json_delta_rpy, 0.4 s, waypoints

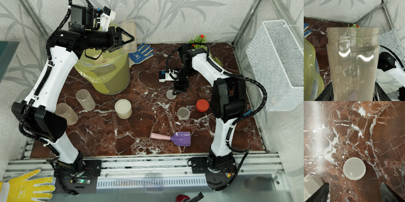R 374 -145 84, -1 33 -94, 100 1 -1, 76. L 413 63 358, 40 -78 -48, -32 -61 73, 54. Camera -127 -12 887, 46 -2 -89, -3 -100 1

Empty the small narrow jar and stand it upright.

{"right": {"position": {"x": -0.2, "y": -0.1, "z": 0.0}, "grip": 0.82}, "left": {"position": {"x": -18.6, "y": -49.0, "z": -7.7}, "rotation": {"roll": 1.7, "pitch": -17.9, "yaw": -2.7}, "grip": 0.15}}
